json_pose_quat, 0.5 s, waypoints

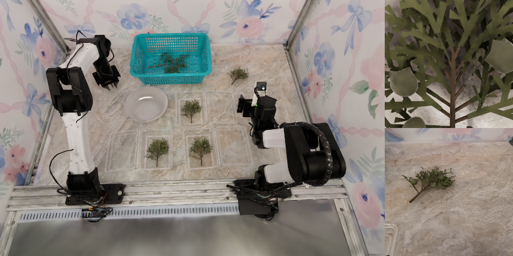R 348 -311 94, 93 -9 -36, -8 -100 5, 93. L 488 310 19, 4 5 -100, 48 -88 -2, 29. Camera -169 -39 838, 46 -2 -89, -4 -100 0
{"right": {"position": [0.348, -0.311, 0.094], "rotation": [0.041, 0.826, -0.020, 0.562], "gripper": 0.093}, "left": {"position": [0.488, 0.310, 0.019], "rotation": [0.018, -0.969, -0.246, -0.027], "gripper": 0.029}}

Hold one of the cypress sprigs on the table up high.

{"left": {"position": [0.494, 0.311, 0.018], "rotation": [0.015, -0.967, -0.248, -0.053], "gripper": 0.028}}
